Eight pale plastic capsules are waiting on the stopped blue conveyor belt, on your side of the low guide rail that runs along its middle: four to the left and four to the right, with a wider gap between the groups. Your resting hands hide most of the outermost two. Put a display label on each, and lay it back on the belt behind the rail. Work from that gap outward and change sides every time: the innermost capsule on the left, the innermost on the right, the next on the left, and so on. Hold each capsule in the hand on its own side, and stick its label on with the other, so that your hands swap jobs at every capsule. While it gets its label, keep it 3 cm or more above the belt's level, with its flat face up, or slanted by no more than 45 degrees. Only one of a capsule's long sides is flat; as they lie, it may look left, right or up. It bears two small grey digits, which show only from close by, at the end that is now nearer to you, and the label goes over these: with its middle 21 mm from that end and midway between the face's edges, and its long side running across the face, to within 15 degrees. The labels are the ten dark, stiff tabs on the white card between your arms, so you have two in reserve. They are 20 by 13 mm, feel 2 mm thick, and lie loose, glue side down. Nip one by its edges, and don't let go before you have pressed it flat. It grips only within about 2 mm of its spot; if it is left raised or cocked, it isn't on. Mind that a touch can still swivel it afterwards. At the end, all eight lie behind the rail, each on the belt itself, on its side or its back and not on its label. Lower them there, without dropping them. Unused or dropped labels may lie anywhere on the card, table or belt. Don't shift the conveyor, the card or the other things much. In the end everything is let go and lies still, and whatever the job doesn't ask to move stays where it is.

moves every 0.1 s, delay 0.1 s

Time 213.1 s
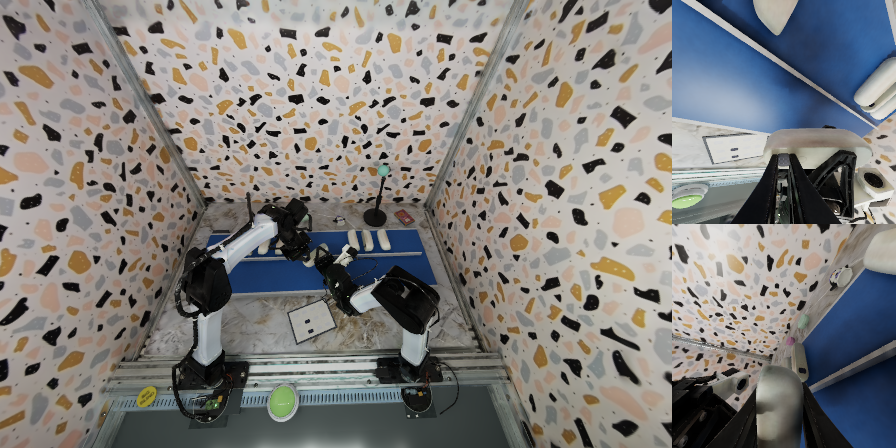C549 R493688374465513593540592502035 L482687362536593499577471557011

L500502500
L500502501
L499502501
hold
R499498500
R499497501
R499497500 L499500501501500500514
R499497501 L499500501501500500511
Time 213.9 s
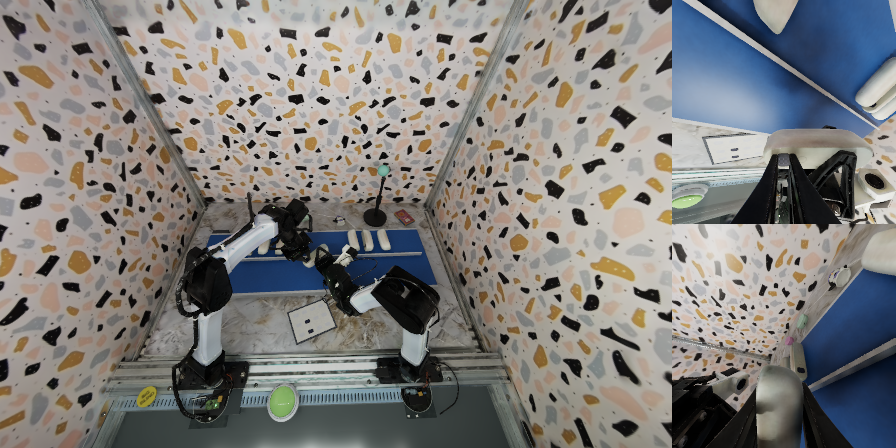C549 R493688374465513593540592502035 L482687362536593499577471557013

R499498500 L499500500501500500507
R498498500
R498498500
R499497500
R499497500 L497489500500500500511
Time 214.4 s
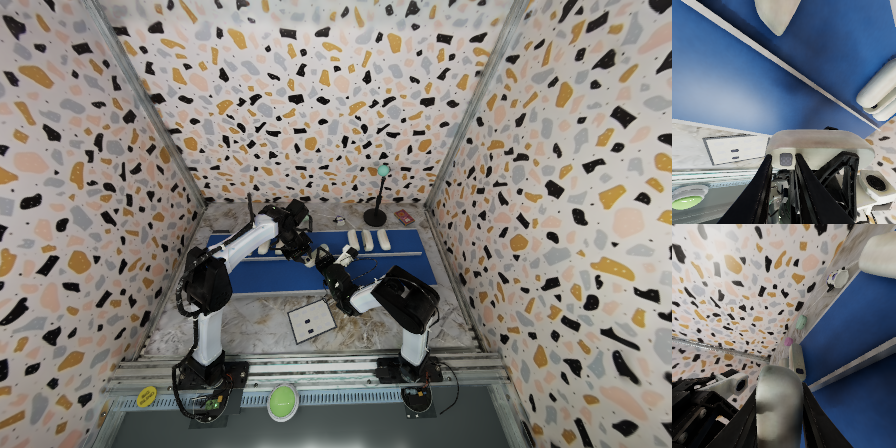C549 R493688374466514593541591501035 L481688362535594499577472557022

R499496500 L493480500500500500511
R498496500 L491471500500500499507
R498499499 L491465500
R500504499 L490473498
R502508500497501496490 L491482496
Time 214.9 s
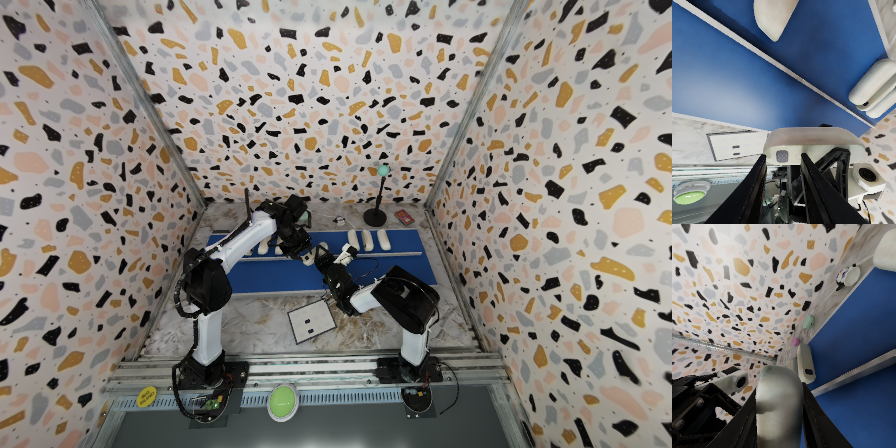C549 R492685374463509593536593505035 L480681363535593501577470557033

R502509501497502496490 L494490494
R502509501497502496490 L496490495
R502507501497501496490 L497490496
R503505501498502497490 L498490497
R502502501 L499491498
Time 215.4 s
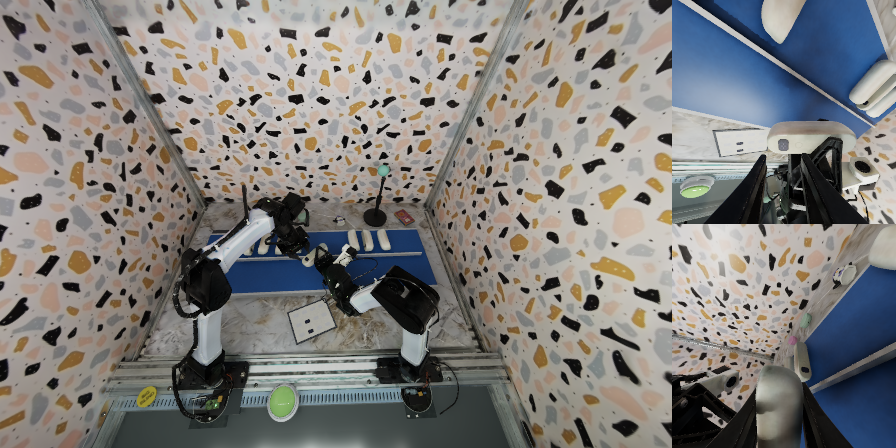C549 R492688374464513592539592503035 L479680362534594499577472557033

R502499501 L500493498
R501497501 L501495498
R501497500 L501497498
R500498500 L501498500
R500498500
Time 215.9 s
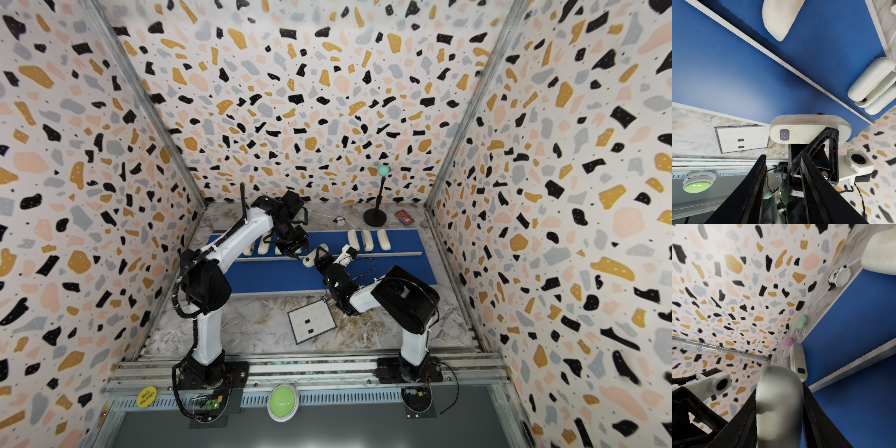C549 R493688374465513593540592502035 L478679362535594498577472557033

R500498500
R500498500
R500498500
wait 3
L492496501502500501500
L483492502503501501500
R506502501496495494490 L460494504512509509500
R513506503492491488490 L440495504522517516500
R535513503481481473490 L427500497530526524500
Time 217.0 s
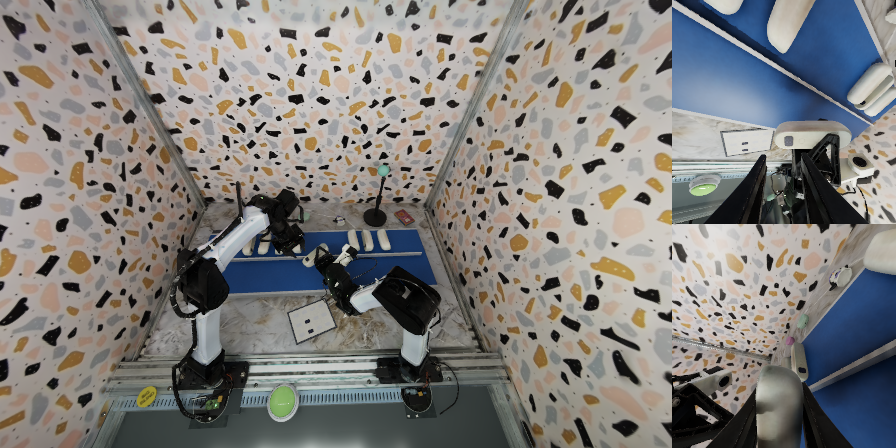C549 R493686374463515592541591502036 L470679363531595502581472551033

R556526503471472460490 L423503495535532528500
R569524504467467453490 L424505495533533526525
R568519501466462453490 L424507498529532524525
R564528499466462457490 L423505503525527520514
R565540497467463461490 L424504505522525518500
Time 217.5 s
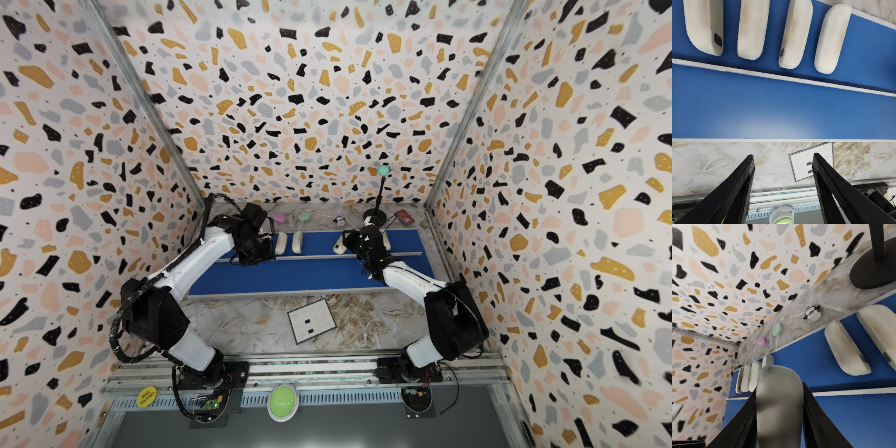C549 R520677387460546579574567498035 L443681356513597522597483516058

R568560496466468465490 L425503502518518515500
R567575494464471469490 L426504499516513514500
R567575494464475474490 L436505496512507511500
R567565498467477477490 L445506494509503509500
R567552510473483482490 L463504497507502506500
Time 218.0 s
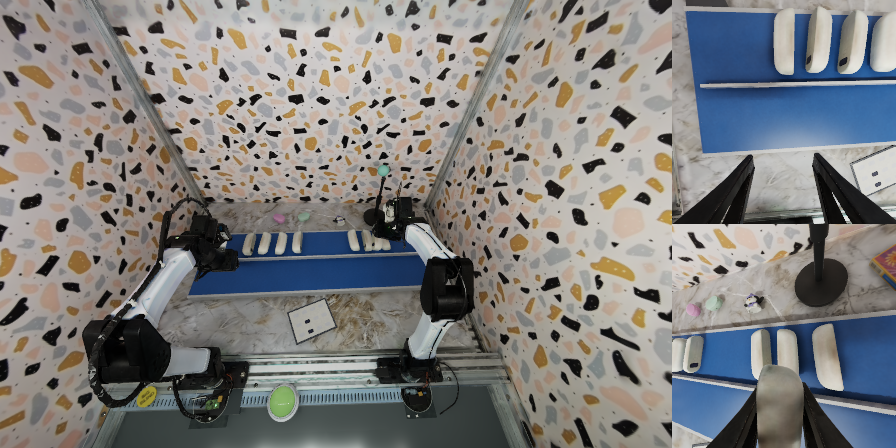C549 R551688398471581551595531506035 L412684352503594535600495503059

R567545519477487484490 L476504498505500504500
R554547520481492488490 L490502501504501503500
R541553518482496492490 L496501502504502502500
R518556500481497496490 L499501503504502502500
R504555490481498499490 L499501502504501501500
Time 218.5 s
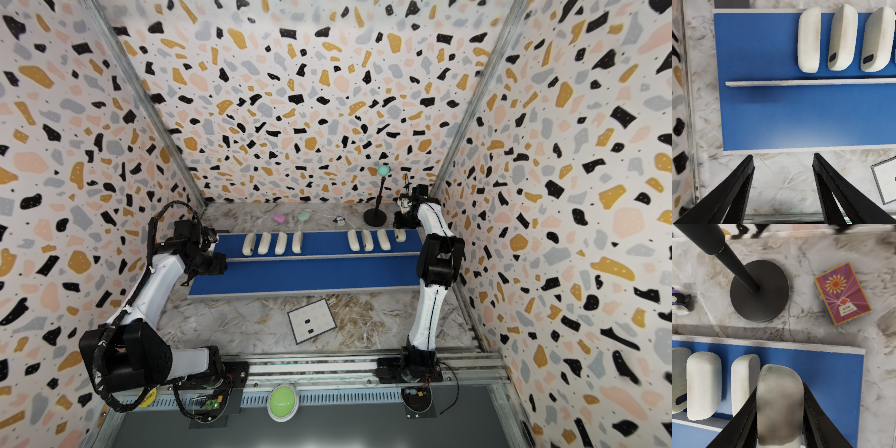C549 R576699416485591539599512512035 L404685350500593537600499504059

R495546481482498501490 L499501502503500501500
R493537483485498502490 L499500502503500501500
R493528485488499503490 L499500503503500501500
R494524485489499503490 L500500502
R494523483489499503490
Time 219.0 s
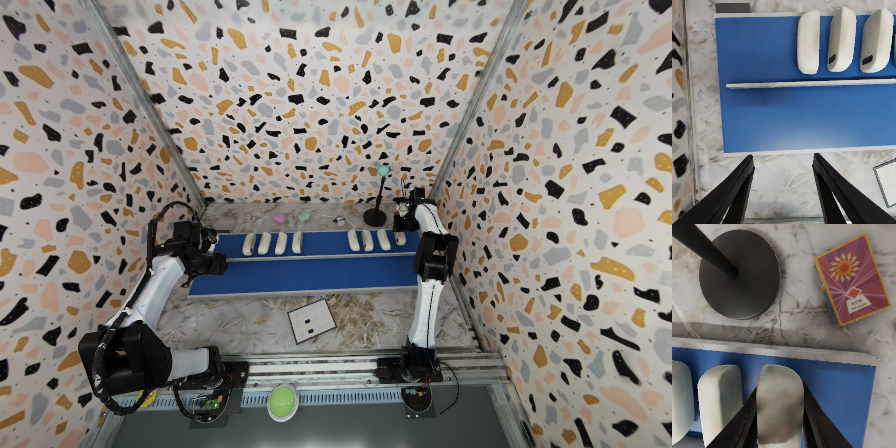C549 R578707417487594533599510512035 L404685350500592539600499503059

R494523483489499503490
R494524483488500503490
R494524483488500503490
R494521485490500503490
R495515487492500503490
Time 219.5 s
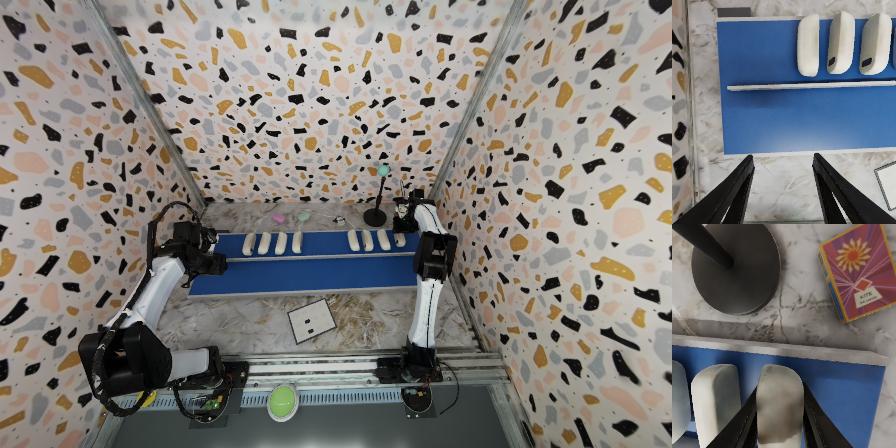C549 R577711415486595527599511512036 L404685351499592540600499503059

R496507492495500502490
R496506492496500502490
R497505495497500502490
R498505497
R498504498
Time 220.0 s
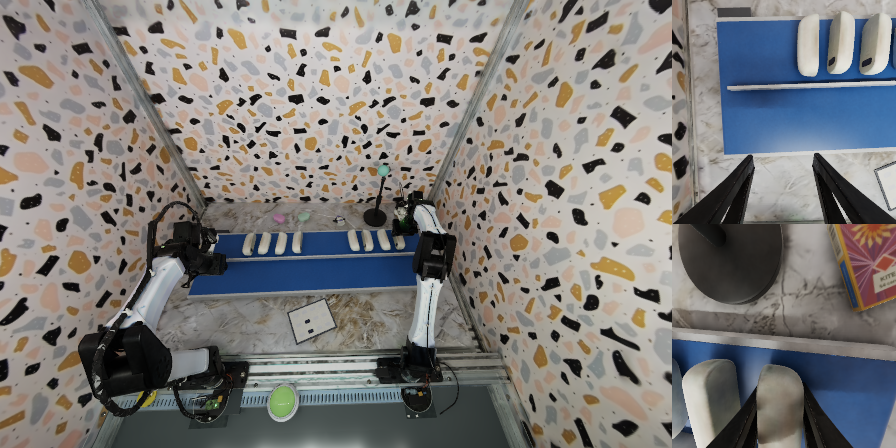C549 R577712413485596524598513512035 L404685351499592540600499503059

R498504499
R499504499
R499504499
R499505499
R499507499
R499507499499500501517
R499507499499500501517
R499506499499500501514
R503506499
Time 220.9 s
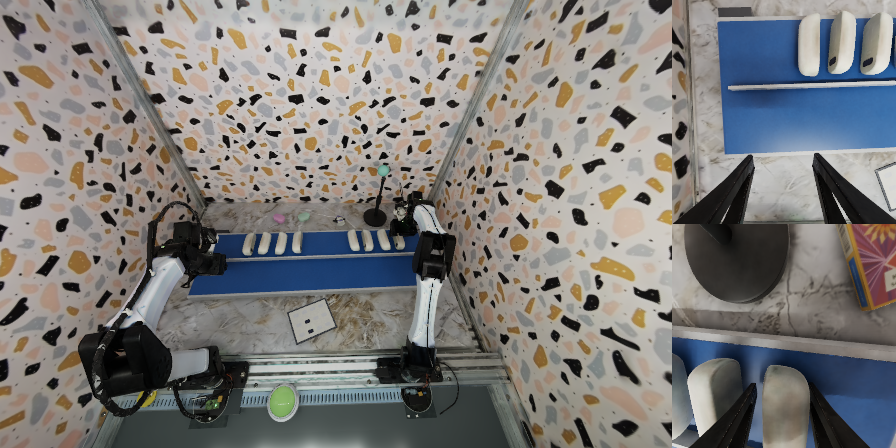C549 R576712413482596524598515512051 L404685351499592540600500503059

R503506499
R503506499
R504506499
R504506499
R504496498502501498500
R505486497504501499500
R506473496507502499500
R507461494509502499500
R507449494511502500500
R508438499514503499500
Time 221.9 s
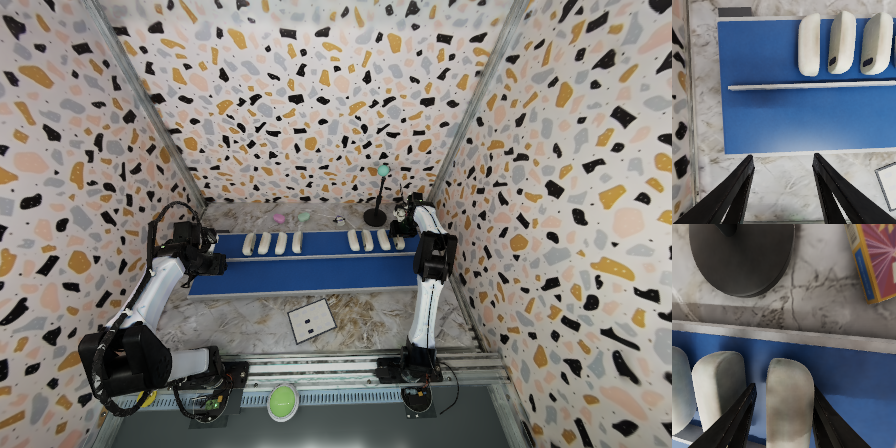C549 R575711410481595523598516513051 L404685351499592540600500503059

R512434497517504497500
R515437490517504496500
R520450465514505492500
R525459447512507489500
R526464431510506487500
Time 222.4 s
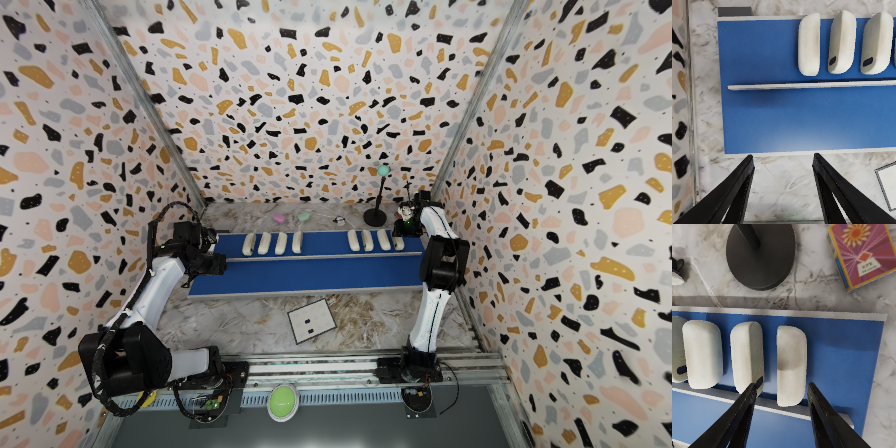C549 R576700400481594529598516511052 L404685351499592540600500503059

R527463428510505486500
R527462432511503487500
R527464433510502489500
R526468445510502490500
R523472452508502490500
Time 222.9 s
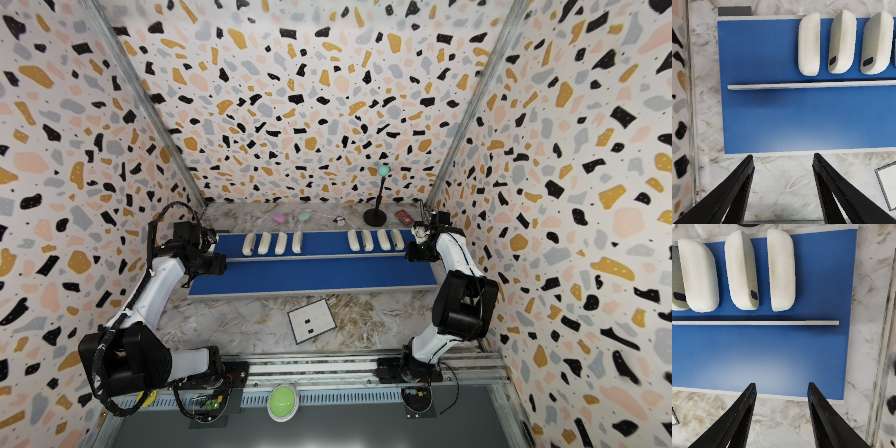C549 R582692368489594533599509506052 L404685351499592540600500503059

R518478468507502491500
R515483478506502492500
R512488489506502493500
R511490494505501494500
R509490498505501494500
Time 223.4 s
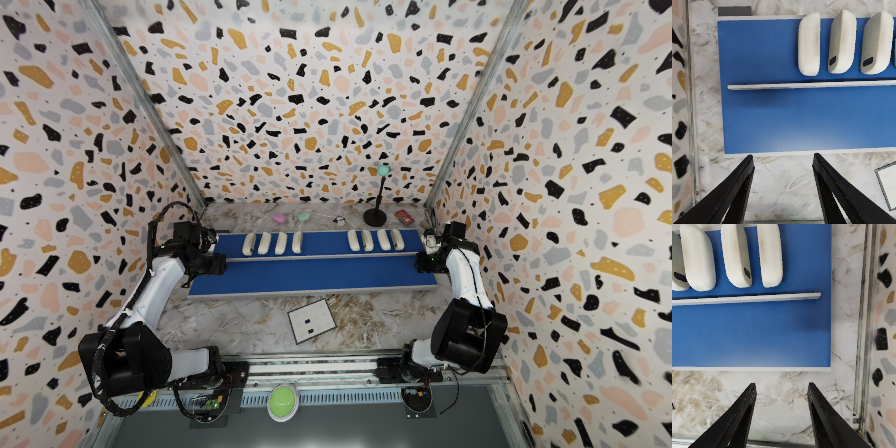C549 R586687357493593536600506504052 L404685351499592540600500503059

R510489499505501494500
R509489500505501494500
R509489500505501494500
R508490500505501494500
R507493501504501495500
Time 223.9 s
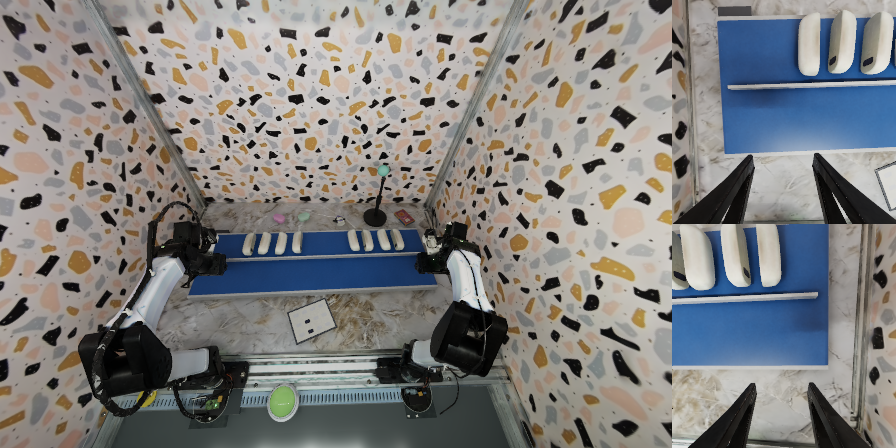C549 R586686356495593538600504504052 L404685351499592540600500503059

R505497502502501497500
R504500503
R502500502
hold
hold
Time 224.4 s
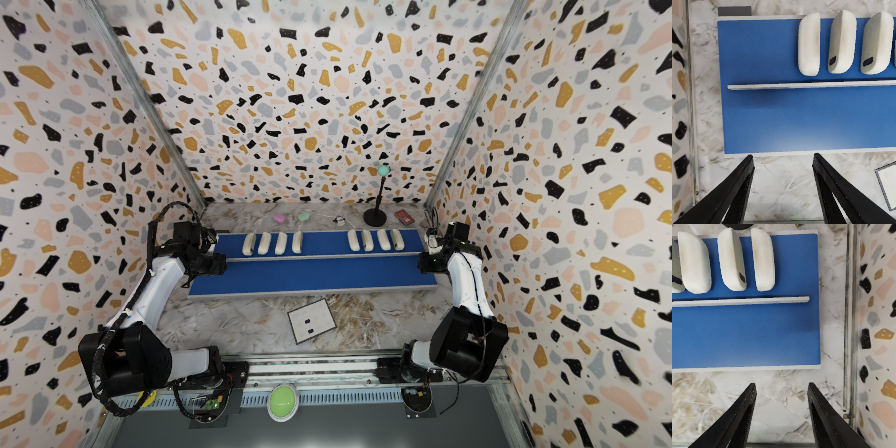C549 R588684357498592540600501503052 L404685351499592540600500503059

hold
hold
hold
hold
hold
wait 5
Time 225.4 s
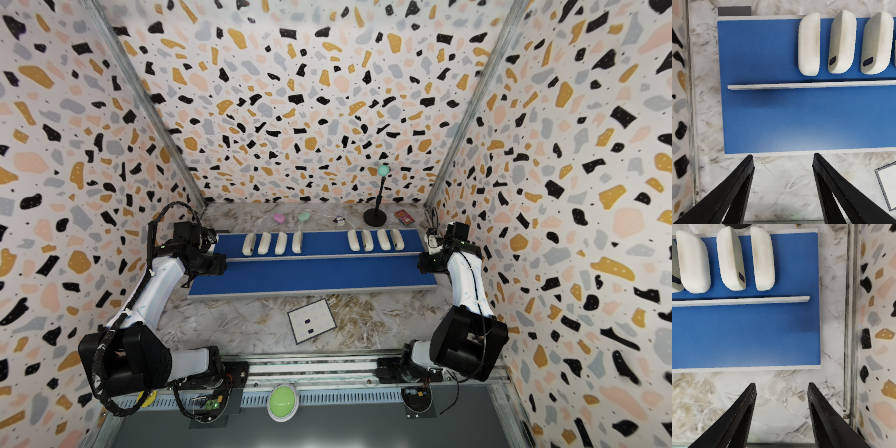C549 R588685357498592540600501503052 L404685351499592540600500503059

hold
hold
hold
hold
hold
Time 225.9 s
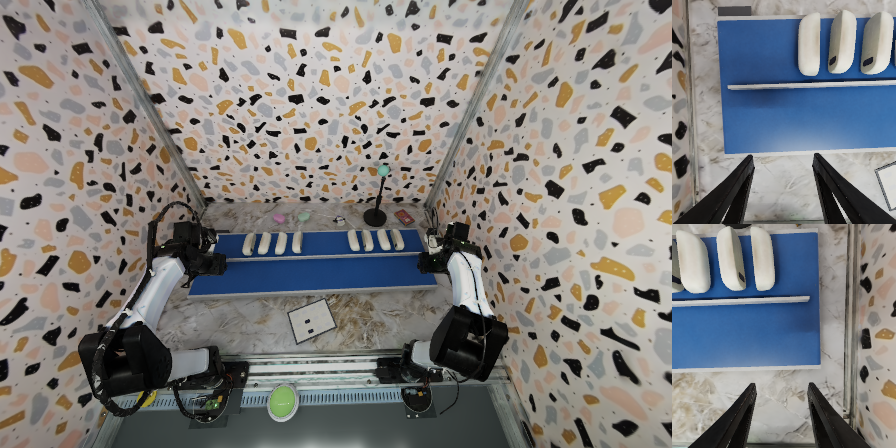C549 R588685357498592540600501503052 L404685351499592540600500503059

done
